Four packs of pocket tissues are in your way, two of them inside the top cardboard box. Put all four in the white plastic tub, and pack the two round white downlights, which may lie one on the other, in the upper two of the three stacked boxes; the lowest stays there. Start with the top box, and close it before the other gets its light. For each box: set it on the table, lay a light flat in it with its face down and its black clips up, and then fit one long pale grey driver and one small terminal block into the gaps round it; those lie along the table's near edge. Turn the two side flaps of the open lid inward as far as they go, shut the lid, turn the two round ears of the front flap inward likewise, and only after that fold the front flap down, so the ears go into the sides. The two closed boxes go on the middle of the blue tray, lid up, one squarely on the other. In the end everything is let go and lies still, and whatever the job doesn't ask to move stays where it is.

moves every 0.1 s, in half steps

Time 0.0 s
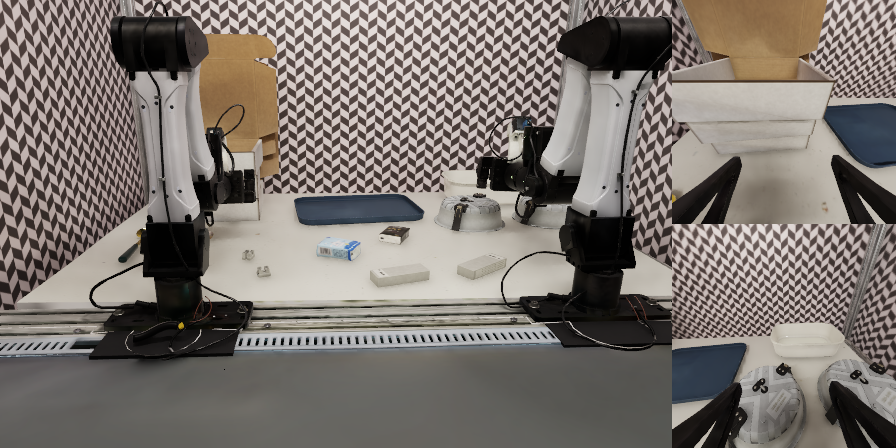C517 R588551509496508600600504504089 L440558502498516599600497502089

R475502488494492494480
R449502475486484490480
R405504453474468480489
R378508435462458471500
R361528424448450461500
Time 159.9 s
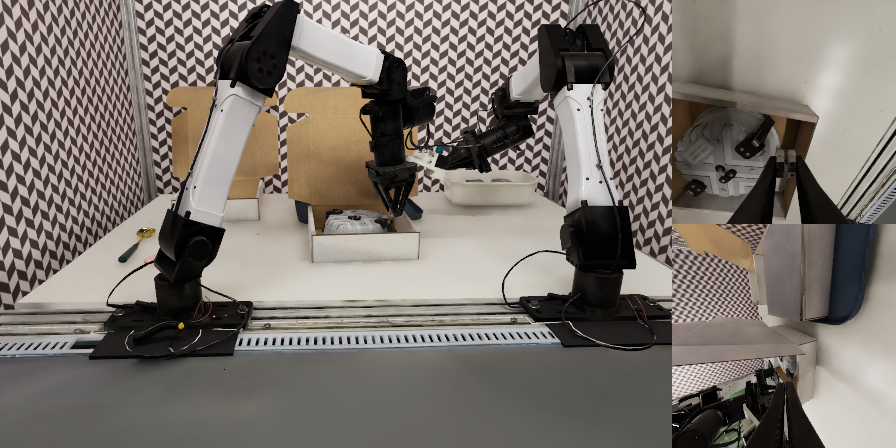C517 R554551514411545502545589500000 L526566467513599503528499404017

R496470514509500507500 L505564502
R496472512509500507500 L508560504
R496472512509500507500 L508560504
R498476511508500506500 L505556502
R498482507507500502500 L505552502
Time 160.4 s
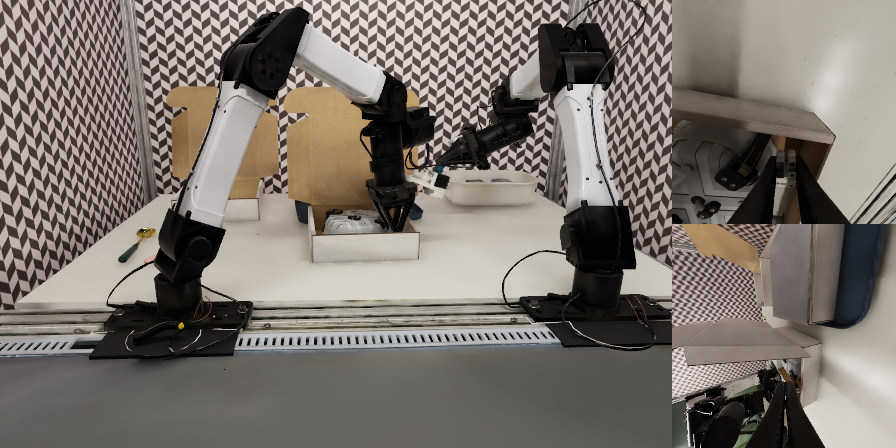C517 R554548515410543503543590502000 L526574467513599503528499404017

R499490503 L503538501
R500496500 L503528501
R501496497 L500520500
R501496497 L499520498
R501496497 L497520497
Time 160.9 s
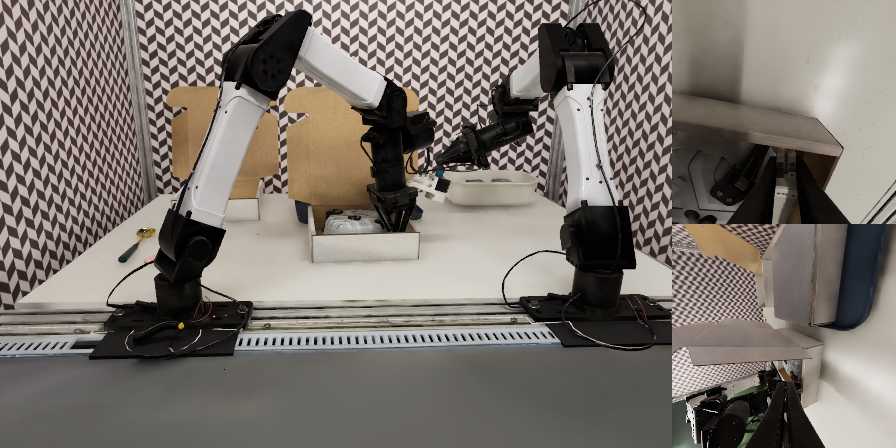C517 R554548516410542504543590502000 L527576468514599504528500404017

R501496497 L497520497
R499496498 L497518497
L497512497
L499506498
hold
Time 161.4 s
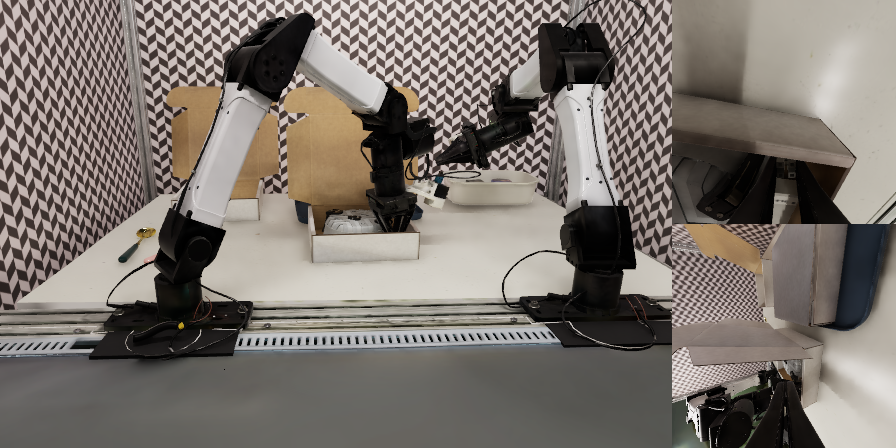C517 R554548516410542504543590502000 L526578468513599503528500404017

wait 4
R500504500
R502504499
R500504500
R500504500
R499504498
R500504500
R502504499
R500504500
R500504500
hold
hold
L500498500500500500514
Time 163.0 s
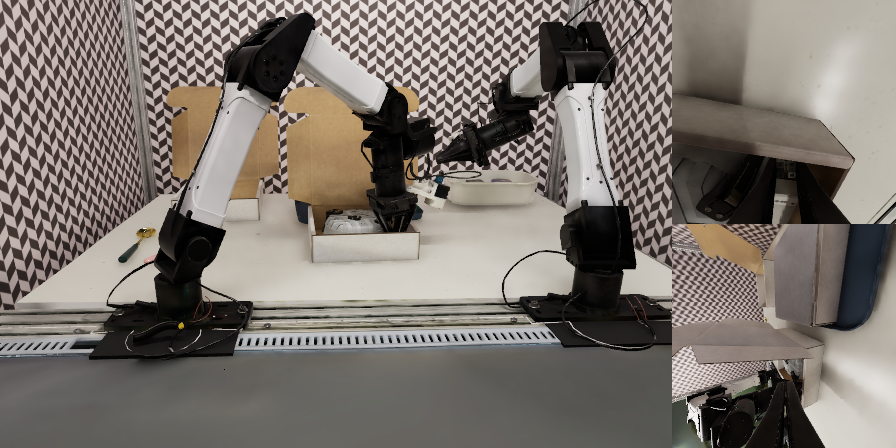C517 R554547515410542504543590503000 L527578468513599504528500404017

L500498500500500500507
L500498500500500500505
hold
hold
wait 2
L500470500
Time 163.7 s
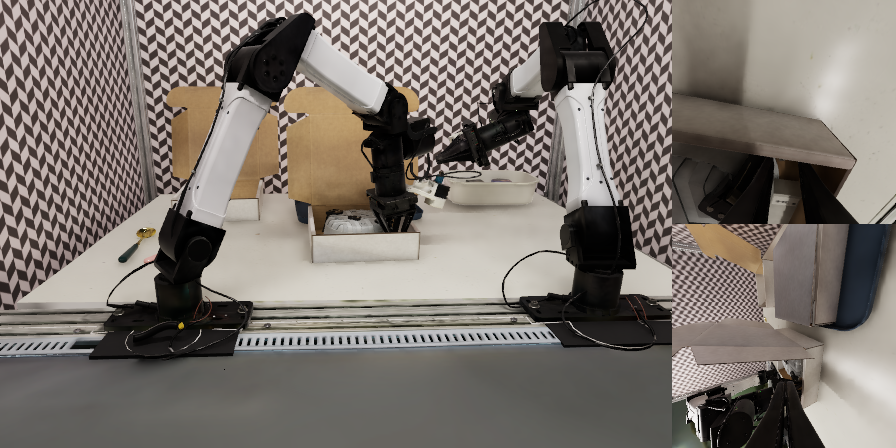C517 R554547515410543504543590503000 L527578468513599504528500404023

L500442500
L500392500
L500354500
L467358497497488486476
L429378491490480478476
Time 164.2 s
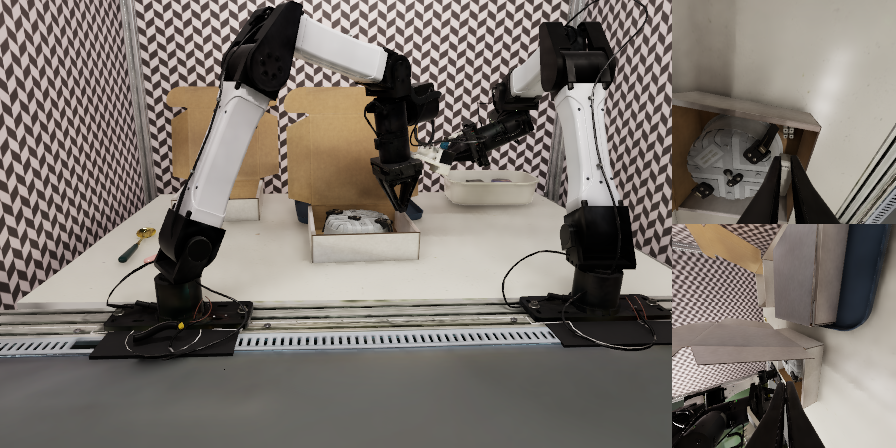C517 R554547515410543504543590503000 L528561469516599505530500404004

L375418489479462459492
L346448503473448442500
L339466512470440426500
L362462523474438414500
L385454547475440409500
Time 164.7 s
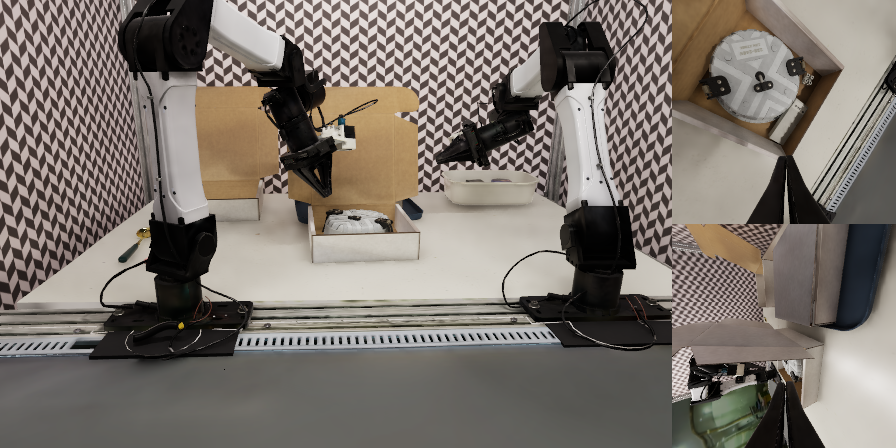C517 R554547515410543504543590503000 L494555468541591499559473424000

L392452561472440408500
L404452589467442412500
L412456601462444416500
L432460615458450423500
L442450626458450430500
